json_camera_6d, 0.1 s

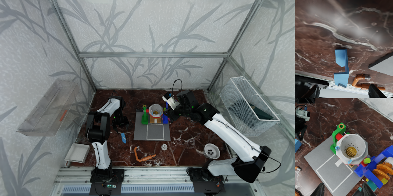R 121 74 724, -50 7 87, 70 -55 45, 49. L -180 233 866, 11 90 42, 91 -26 33, 62. Camera 894, 0 -64 -77
{"right": {"position": [0.121, 0.074, 0.724], "rotation": [-0.508, -0.831, -0.227, 0.705, -0.552, 0.445], "gripper": 0.049}, "left": {"position": [-0.180, 0.233, 0.866], "rotation": [-0.403, -0.348, 0.846, 0.909, -0.261, 0.325], "gripper": 0.062}}

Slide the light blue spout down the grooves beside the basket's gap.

{"right": {"position": [0.121, 0.074, 0.724], "rotation": [-0.508, -0.831, -0.227, 0.705, -0.552, 0.445], "gripper": 0.050}, "left": {"position": [-0.182, 0.235, 0.862], "rotation": [-0.407, -0.333, 0.851, 0.909, -0.245, 0.338], "gripper": 0.062}}
